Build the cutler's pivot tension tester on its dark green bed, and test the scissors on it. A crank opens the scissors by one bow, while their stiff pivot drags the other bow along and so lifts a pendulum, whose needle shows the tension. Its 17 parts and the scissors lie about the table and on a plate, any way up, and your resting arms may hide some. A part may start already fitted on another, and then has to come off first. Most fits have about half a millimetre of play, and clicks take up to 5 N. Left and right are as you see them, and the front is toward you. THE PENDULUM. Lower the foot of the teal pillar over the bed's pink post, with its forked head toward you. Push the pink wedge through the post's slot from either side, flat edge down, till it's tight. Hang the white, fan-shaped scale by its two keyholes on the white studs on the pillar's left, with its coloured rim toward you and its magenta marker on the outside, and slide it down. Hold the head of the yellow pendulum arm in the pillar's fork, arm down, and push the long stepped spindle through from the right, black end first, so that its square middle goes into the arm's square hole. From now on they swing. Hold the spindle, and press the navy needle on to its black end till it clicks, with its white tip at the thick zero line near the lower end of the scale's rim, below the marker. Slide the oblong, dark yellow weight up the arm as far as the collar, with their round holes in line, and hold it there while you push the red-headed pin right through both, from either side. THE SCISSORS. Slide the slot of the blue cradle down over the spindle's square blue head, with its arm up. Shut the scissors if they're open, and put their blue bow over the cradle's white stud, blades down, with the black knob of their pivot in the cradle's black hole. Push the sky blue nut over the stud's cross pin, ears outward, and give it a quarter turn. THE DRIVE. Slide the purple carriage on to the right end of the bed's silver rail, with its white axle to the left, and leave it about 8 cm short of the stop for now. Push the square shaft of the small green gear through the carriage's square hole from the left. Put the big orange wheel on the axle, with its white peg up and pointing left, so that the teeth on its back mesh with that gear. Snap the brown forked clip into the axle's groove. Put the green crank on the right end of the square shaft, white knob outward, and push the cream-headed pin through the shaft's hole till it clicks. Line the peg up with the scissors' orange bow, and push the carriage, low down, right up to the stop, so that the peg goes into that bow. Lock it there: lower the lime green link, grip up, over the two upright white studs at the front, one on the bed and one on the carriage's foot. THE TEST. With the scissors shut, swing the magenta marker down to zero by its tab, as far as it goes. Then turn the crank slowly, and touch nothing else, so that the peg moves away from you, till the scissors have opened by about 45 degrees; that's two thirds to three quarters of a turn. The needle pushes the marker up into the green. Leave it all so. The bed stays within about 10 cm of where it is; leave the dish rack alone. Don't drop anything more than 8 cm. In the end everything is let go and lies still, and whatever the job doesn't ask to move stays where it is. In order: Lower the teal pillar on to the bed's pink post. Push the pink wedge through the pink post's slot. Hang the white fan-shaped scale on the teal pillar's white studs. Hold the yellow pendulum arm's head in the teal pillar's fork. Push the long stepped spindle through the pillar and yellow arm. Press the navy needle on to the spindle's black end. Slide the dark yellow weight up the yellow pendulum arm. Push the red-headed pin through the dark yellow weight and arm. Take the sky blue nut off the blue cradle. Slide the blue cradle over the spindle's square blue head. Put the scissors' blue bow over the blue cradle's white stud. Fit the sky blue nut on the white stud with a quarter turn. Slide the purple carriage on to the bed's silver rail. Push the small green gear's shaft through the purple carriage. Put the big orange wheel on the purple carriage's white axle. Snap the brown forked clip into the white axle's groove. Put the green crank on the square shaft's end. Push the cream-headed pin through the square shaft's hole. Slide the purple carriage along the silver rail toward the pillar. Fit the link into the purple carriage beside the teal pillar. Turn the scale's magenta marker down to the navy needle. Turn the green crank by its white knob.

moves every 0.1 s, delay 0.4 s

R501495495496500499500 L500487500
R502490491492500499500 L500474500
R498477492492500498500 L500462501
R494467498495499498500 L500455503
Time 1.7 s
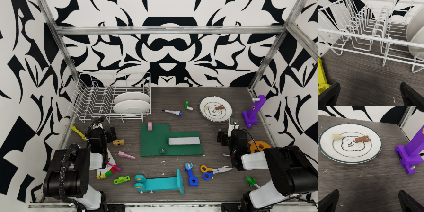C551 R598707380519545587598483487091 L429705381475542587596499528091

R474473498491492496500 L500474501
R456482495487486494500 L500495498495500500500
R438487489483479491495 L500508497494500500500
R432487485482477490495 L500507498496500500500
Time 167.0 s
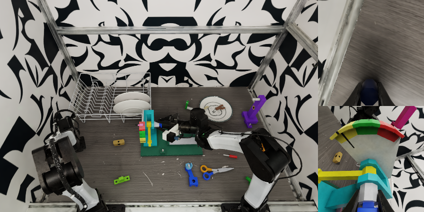C551 R500674367402511518499412548026 L397720357471593522590518540022

R499500499522500501490 L571454505498484455490
R499500499522500501490 L583452508498482448490
R499500499523501501490 L588452509497482444490
R499500499523501501490 L588454510495482442490
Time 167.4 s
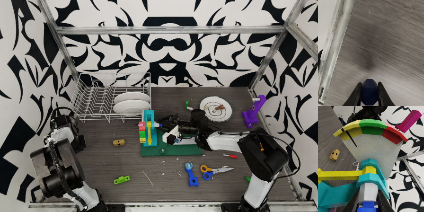C551 R500674367402508519499406535026 L403711355486598516590505543022

R499500499523501501490 L587453513495482441490
R499501499516501501490 L584450516496482441490
R499501499510501500490 L580447519497482441490
R499501499506501500490 L575447519498483443490
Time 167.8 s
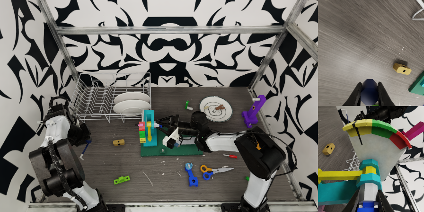C551 R500674367402504520500402518026 L421699360524595520578469554022

R499501499504500500490 L571449518497485445490
L562457513498488453490
L552456512500491461490
L538461511503493472490
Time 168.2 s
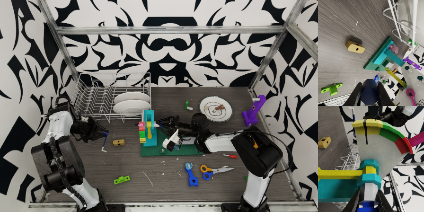C551 R500674367402500520501400504026 L444687365566571526543437565022

L528468510503495479490
L526478505503498487490
L529485499502501492490
L522486498503502495490
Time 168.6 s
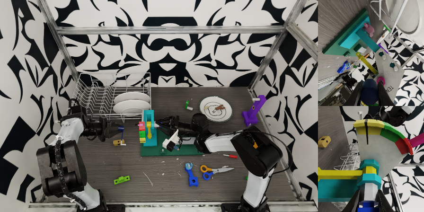C551 R500674367402500520501400502026 L463680367586541532506431572022

L513486501503501497490
L504487503503500498490
L502489502503500498490
L502490501503501498490
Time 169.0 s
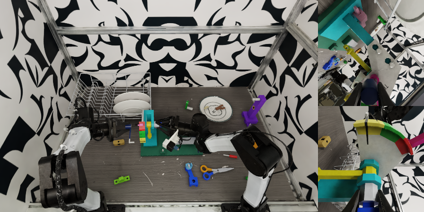C551 R500674367402500520501400502026 L471677366589531533497432573022

L502490501503501499490
L502491500503501499490
L502492500503501499490
L501493500
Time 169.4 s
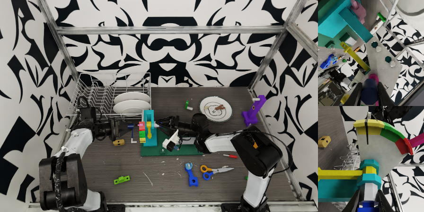C551 R500674367402500520501400502026 L473676367589530534495432573022

L501496500
hold
hold
hold
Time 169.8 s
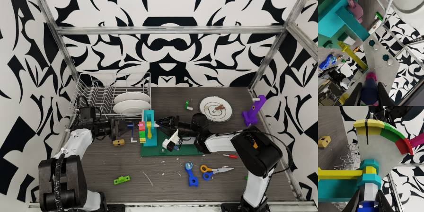C551 R500674367402500520501400502026 L473675367589529534495430572022

hold
L502499500498499500490
L503499500497499501490
L504499500497499501490
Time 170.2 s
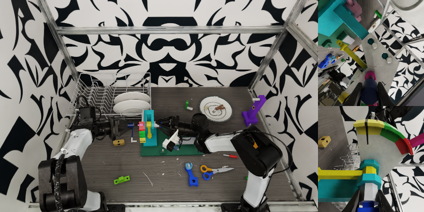C551 R500674367402500520501400502026 L473674367590528534495430571022

L503499501
L501500502
L500501502
L499501503
L499501503
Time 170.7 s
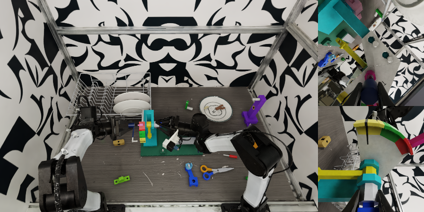C551 R500674367402500520501400502026 L474674366590528533495431573022

L499501503
L499501502
L499501502
L499501502
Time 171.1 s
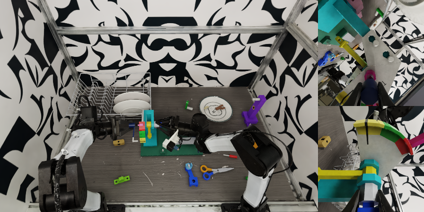C551 R500674367402500520501400502026 L475674366590528532495432573022

hold
hold
hold
hold
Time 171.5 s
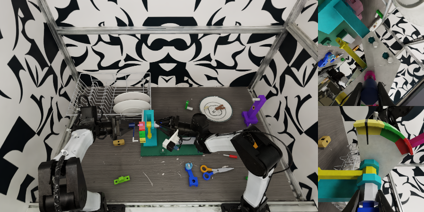C551 R500674367402500520501400502026 L474674366590529533495432573021

L501500500
L503500500
L506500500
L507500500
L506501499
L507500499
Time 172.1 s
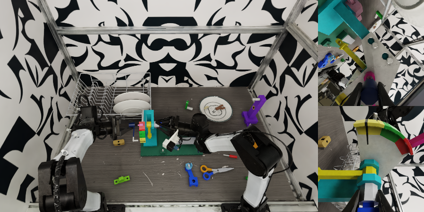C551 R500674367402500520501400502026 L475674367589530534495432573021

R499501498 L509500499
R499501498 L507500499
L506500500
L508500500
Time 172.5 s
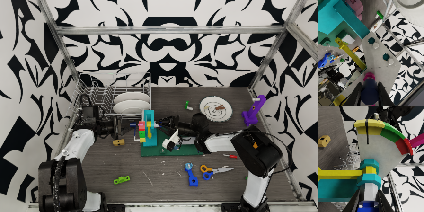C551 R500673368402499520501400502026 L476674367589531534495433574021

L508500500
L508499498503502499490
L506497496503502498490
L507497495503503498490
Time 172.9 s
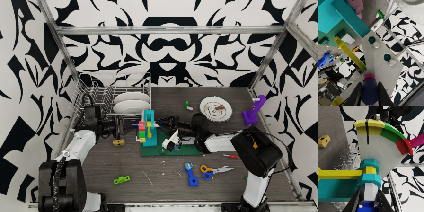C551 R500673368402499520501400501026 L478674367589531533495434575021

L509496493503504497490
L511495492503506496490
L512495491503507496490
L515494489503508495490
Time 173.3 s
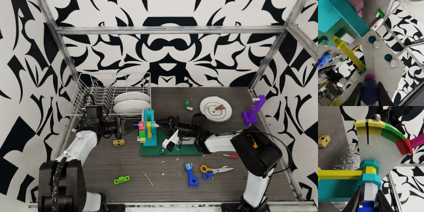C551 R500673367402499520501400501026 L479674367589531533495434575021

L517493487503509495490
L500500500500500500490
hold
hold
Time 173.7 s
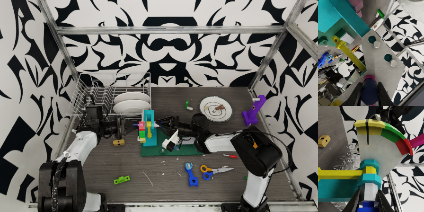C551 R500673367402499520501400501026 L479674367589530534495434575021

hold
L501499499500500500519
L501499499500500500519
L501499500500500500515
hold
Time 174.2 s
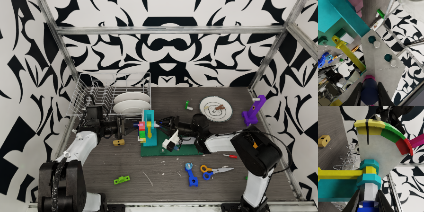C551 R500674367402499520501400501026 L480674367589530534495434575021

hold
hold
hold
hold
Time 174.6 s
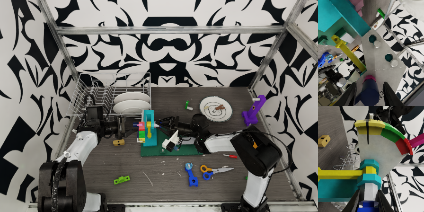C551 R500674367402499520501400501026 L480674367589530533495434575039

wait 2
L491499489499503500500
L482497478498505499500
L474496474500506500500
L471496473502506500500
L480499473508511502500
L487504474513516503500
L489510474518522505500
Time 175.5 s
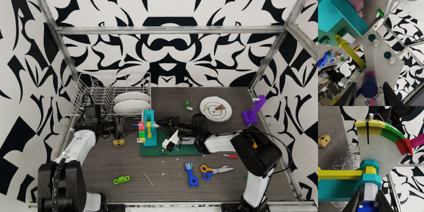C551 R500674367402499520501400500026 L476673366589532533496433574039

L487512474523526507500
L482515475530531509500
L478518476536535512500
L474524480539537515505
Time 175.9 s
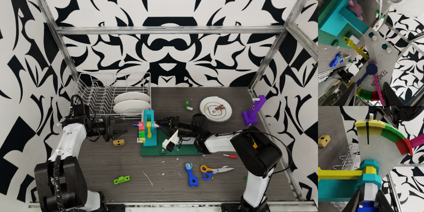C551 R500674367402499520501400500026 L468671362589535530508424564039

L472529483540538516505
L474530486539537516500
L477529487535535515500
L482528489532533514500
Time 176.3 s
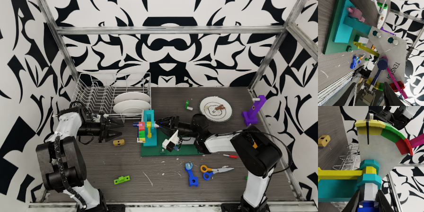C551 R500674367402499520501400500026 L461676360590540518533411532041

L483527491529531513500
L483530495529531513500
L482532499530530513500
L481535503532531514505
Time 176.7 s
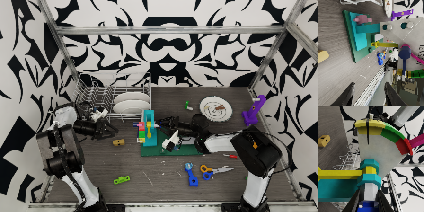C551 R500674367402499520501400500026 L454683360586551509552416486043

L480537505534533515505
L481539507535534516505
L482541508535534516500
L486541505532532515500
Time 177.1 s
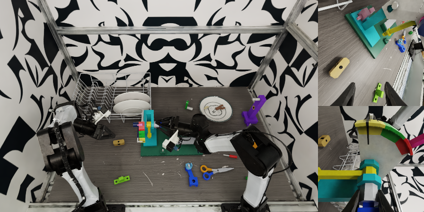C551 R500674367402499520501400500026 L448692361576565504554440440045

L488541502529530514500
L493535497521524510500
L498528493515519507500
L501518490507512503500
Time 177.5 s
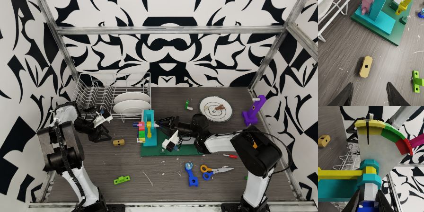C551 R500674367402499520501400500026 L442701366564576510538480410049

L504511489502508500500
L505506489499505499500
L506505487497503498500
L506505486495502497500
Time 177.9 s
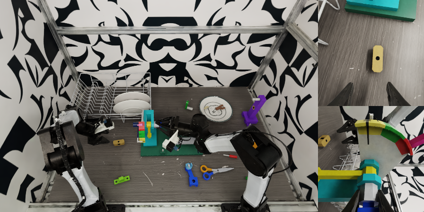C551 R500674367402499520501400500026 L439709368558580514522502402049

L507504485495502497500
L506503487495501497500
L505502489495500497500
L504500493496500498500
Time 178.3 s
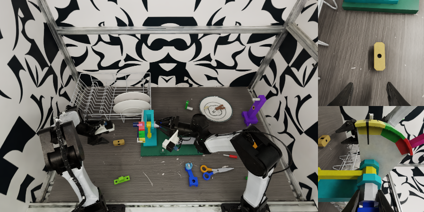C551 R500674367402499520501400500026 L438710369557581516517507402049

L503500496
L502500498
hold
hold
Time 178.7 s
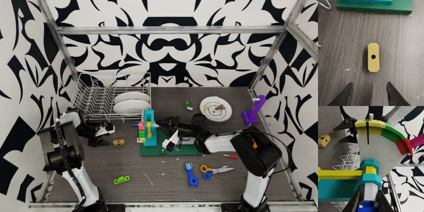C551 R500674367402499520501400500026 L439711366558581512516504401049

hold
hold
L504507504500499501500
L507512507499498502500
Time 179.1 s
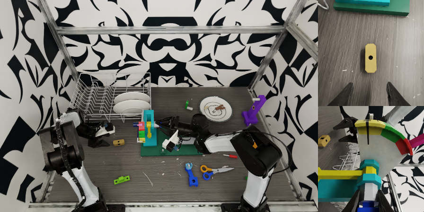C551 R500674367402499520501400500026 L440711365558580511516502401049

L511518507500498502500
L510521509501498502500
L510523505500498501500
L510524504499499501500
L506518503
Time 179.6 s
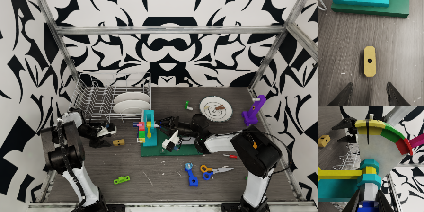C551 R500674367402499520501400500026 L442712365558581510515501401049

L502513505
L497508506
L497506505
L497506504
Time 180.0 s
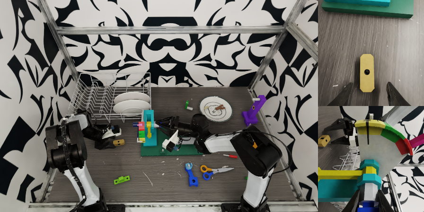C551 R500674367402499520501400500026 L447717365558581508515500401049

L497506503
L497506503
L498504502
L498502501
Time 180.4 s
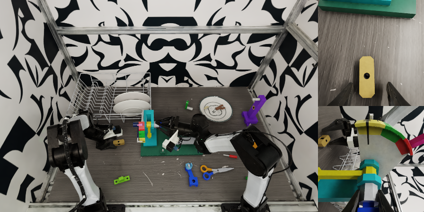C551 R500674367402499520501400500026 L447718365558581509515500401049

hold
hold
hold
L500500499500500500460
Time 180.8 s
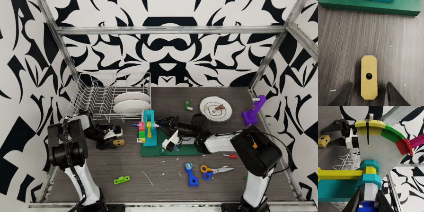C551 R500674367402499520501400500026 L447719366558581509516500401049

L500500499500500500460
L500500499500500500478
L500500499500500500488
L500500499500500500488
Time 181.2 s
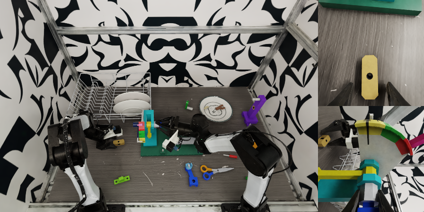C551 R500674367402499520501400500026 L447719366558581509516500401041

L500500499500500500488
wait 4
R500500499494500500490 L502487495498500499490
R499500498489499499490 L503474492496500498490
R499500498484499499490 L504461492495499498490
R499500498480499499490 L504449497497498498490
R500500498477499498490 L509443505497492495490
R500500498476499498490 L515445506494487492490
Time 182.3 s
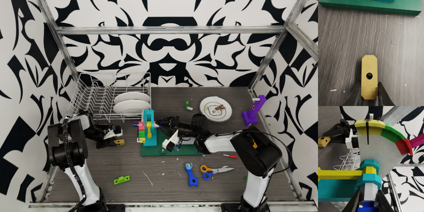C551 R500674367402499520501400501026 L447719365558581509516499401022

R500500498475499498490 L525455501487480487490
R500500498475499498490 L535461498481475483490
R501500498475499498490 L537465497481474481490
R501500498475499498490 L535468496482475480490
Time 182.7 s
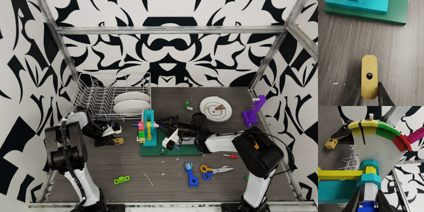C551 R500674367402502520501401514026 L447710364557582506519493402022

R501500498475499498490 L531471494482475480490
R501500498475499498490 L529473495482475480490
R501500498476499498490 L528473496481474479490
R501500498476499498490 L528473498482472479490
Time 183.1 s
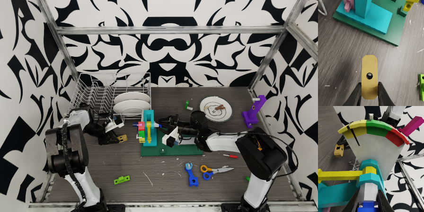C551 R500674367402507519500406535026 L455704362564577504540471413022

R501500498481499499490 L527473500481470477490
R501500498486499499490 L526474501480468476490
R501500498491499499490 L526475502477465474490
R501500498493500499490 L526476502475463473490
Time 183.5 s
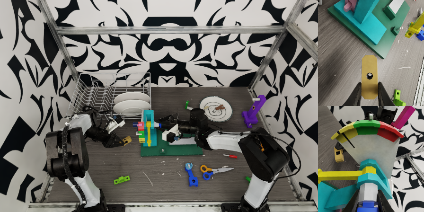C551 R500674367402511517499414552026 L461703357572569504554446435022

R501500498494500499490 L526476502475463472490
R501500499495500499490 L525476504476463472490
R501500499495500499490 L524476506480467473490
R501500499496500499490 L523475506483471475490
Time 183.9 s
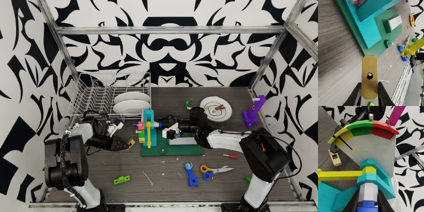C551 R500674367402513516499418558026 L467703352579560511560426469022

R501500499496500499490 L521474509489477479490
R501500499496500499490 L519473511493481481490
R501500499496500499490 L516474512496485484490
R501500499496500499490 L514477513497486487490
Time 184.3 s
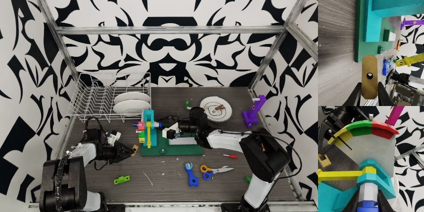C551 R500674367402513516499419559026 L474704345582551525548414516022

R501500499496500499490 L512478513499487490490
R501500499496499499490 L512478513501488491490
R501500499496499499490 L511478514502489492490
R501500499496500499490 L510478515503490492490
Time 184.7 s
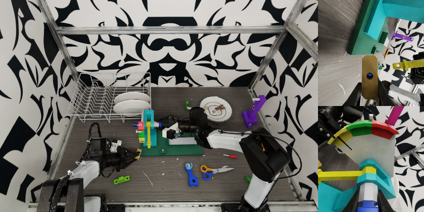C551 R500674367402513516499419559026 L480704342584544533530413540022

R501500499496500499490 L510478516504490493490
R501500499496500499490 L510477516505490493490
R501500499496500499490 L511476516505490493490
R501500499496500499490 L511475517505489492490
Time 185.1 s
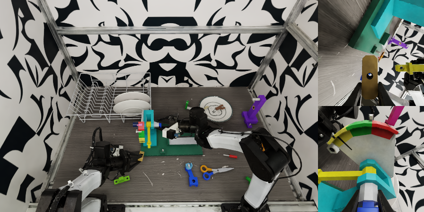C551 R500674367402513516499419559026 L483705340582543537519417553022

R501500499496500499490 L511474517505489492490
R501500499496500499490 L512474517506489492490
R501500499496500499490 L513473516506489492490
R501500499496500499490 L514474515505490492490
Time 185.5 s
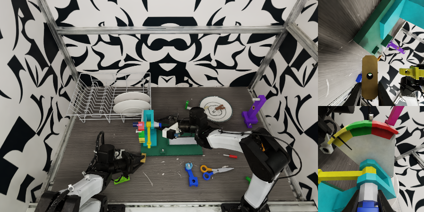C551 R500674367402513516499419559026 L486706338581543540512422561022

R501500499496500499490 L513469517507493492490
R501500499496500499490 L513464520510496493490
R501500499496500499490 L510463520512497493490
R501500499496500499490 L509463520513498494490
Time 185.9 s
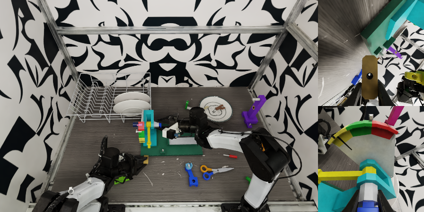C551 R500674367402513516499419559026 L490708337578545543504428569022

R501500499496500499490 L508462521514499494490
R501500499496500499490 L508463520514499494490
R501500499496500499490 L508464520514500494490
R501500499496500499490 L508464519514500494490
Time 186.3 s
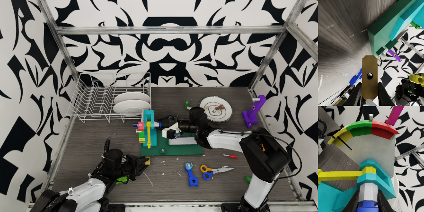C551 R500674367402513516499419559026 L491708337577546544501430572022

R501500499496500499490 L508466517514500495490
R501500499496500499490 L506474513511500496490
R501500499496500499490 L503485507507500497490
R501500499496500499490 L501494503503500499490
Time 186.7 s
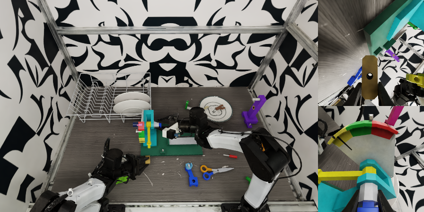C551 R500674367402513516499419559026 L491706338577545545500429570022

R501500499496500499490
R501500499497500499490
R501500499496500499490
R501500499497500499490
